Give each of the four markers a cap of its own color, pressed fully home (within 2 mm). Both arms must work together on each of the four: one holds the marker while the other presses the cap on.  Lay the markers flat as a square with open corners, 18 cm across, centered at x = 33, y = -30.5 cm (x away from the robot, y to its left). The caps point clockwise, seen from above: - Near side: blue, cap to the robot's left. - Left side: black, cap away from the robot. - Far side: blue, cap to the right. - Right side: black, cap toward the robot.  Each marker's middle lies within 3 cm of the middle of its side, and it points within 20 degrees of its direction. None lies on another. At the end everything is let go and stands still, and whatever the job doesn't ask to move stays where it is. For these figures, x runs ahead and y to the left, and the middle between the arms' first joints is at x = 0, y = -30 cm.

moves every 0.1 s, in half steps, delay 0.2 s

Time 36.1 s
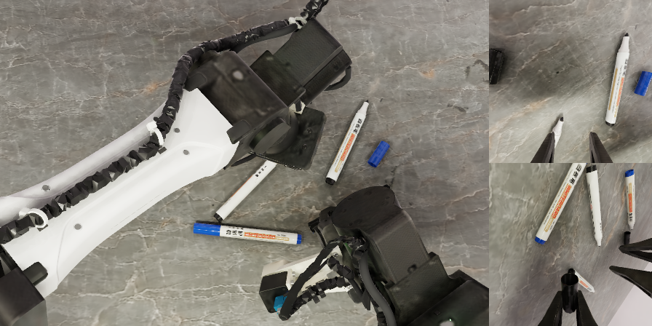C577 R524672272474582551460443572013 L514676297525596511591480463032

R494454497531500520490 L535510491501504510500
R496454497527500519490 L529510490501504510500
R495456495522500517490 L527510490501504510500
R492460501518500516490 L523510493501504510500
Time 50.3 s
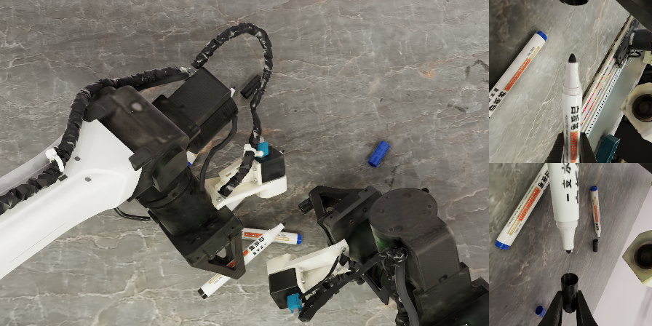C577 R519669279457569558459427555013 L495668257546571446545429446013

R478500485500492500490
R478500485500492500490
R478498485500492500490
R478500483500492500490
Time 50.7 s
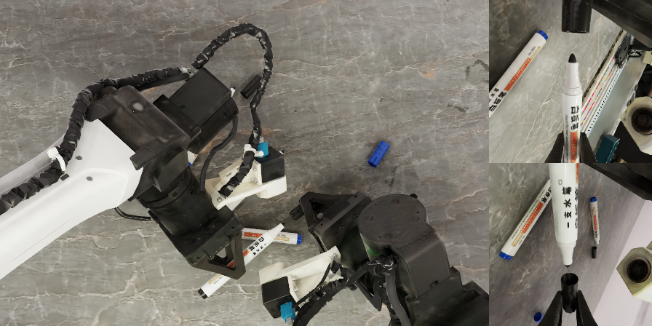C577 R516669277454569557457427553013 L495669257546571446546429446013

R477496481
R479494481502500500490
R479494481
R484494482
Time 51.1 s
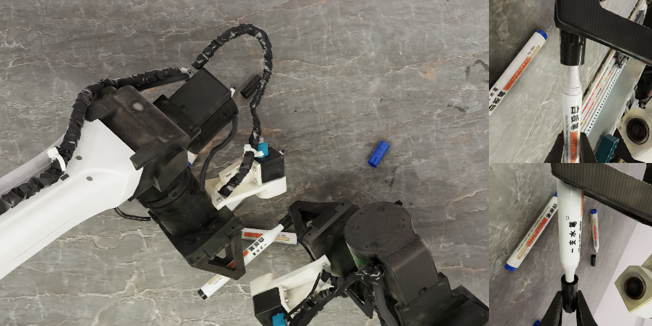C577 R512670274452569554455428552013 L495669257546571446546429446013

R472492471499492504490 L514496514507500493490
R461492463495482511490 L526492527512498484490
R461490463495480511490 L530490528514498482490
R452490454494474513490 L537486537517498478490
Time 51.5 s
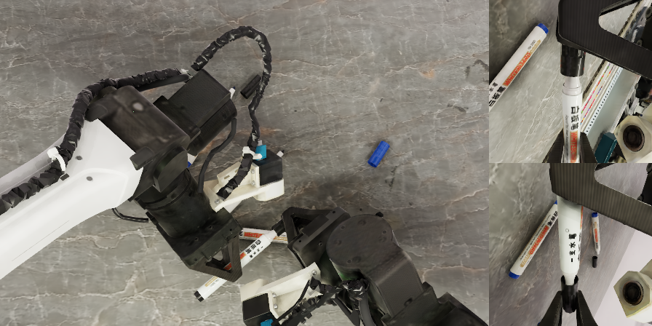C577 R512670273455570556456428554013 L494669257544571445546430446013

R445490447492470515490 L544484545519496475490
R440488441490466515490 L549480548520496471490
R446490444490468515490 L549480548520496471490
R442490439488464516490 L551478552522496469490
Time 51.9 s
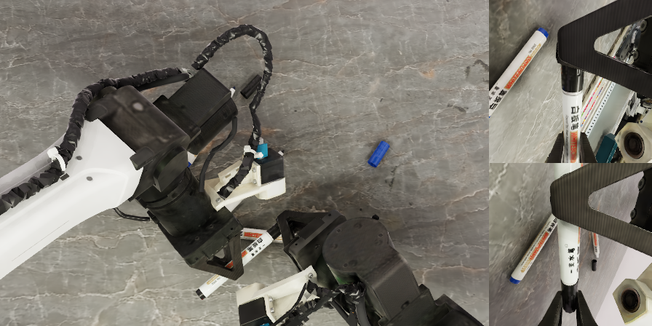C577 R510670272453569555456428554013 L494669257545571446546430445013

R441490435488462518490 L554476556524498469490
R437488432486460518490 L556474559526498466490
R434488428484458520490 L561472563528498464490
R429488423484456520490 L563470564529496462490
R429488423484456520490 L563470566529496462490
R429488423484456520490 L563470566529496462490
R429488423484456520490 L563470564529498462490
R429488423484456520490 L563470564529498462490
R429488423484456520490 L563470566529498462490
R429488423484456520490 L563470566529496462490
R429488423484456520490 L563470566529496462490
R429488423484456520490 L563470566529496462490
R429488423484456520490 L563470566529498462490
R443488437488464518490 L554476556524498469490
R455490449492472513490 L542480545521498475490
R465490462495478511490 L533486534516498480490
R474492473497484506490 L526490527512498484490
R477492477499486506490 L523492523510498487490
R484492482501488504490 L518492518507498491490
R490492487500492502490 L514494512505498493490
R493492491502494502490 L509496509505500495490
R497492494504498499490 L507496505504500497490
R502492500 L502498502502500500490
R506492503506502497490 L500500498500500500490
R511492507506504497490 L495500495498500502490
R511492507506504497490 L496500497
R511492507506504497490 L496500497498500502521
R509492505506504497490 L497500496498500502521
R509492505506504497490 L497500496498500502518
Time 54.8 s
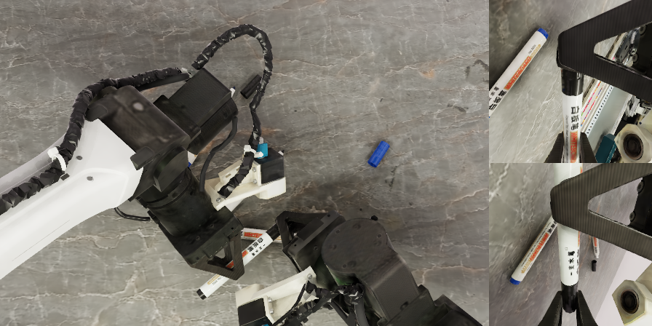C577 R510670272453569555456428554013 L495669257545571446546429446023

R506492503506502497490 L496500497
R504496501 L496500497
L496500497
R502504498 L497500496
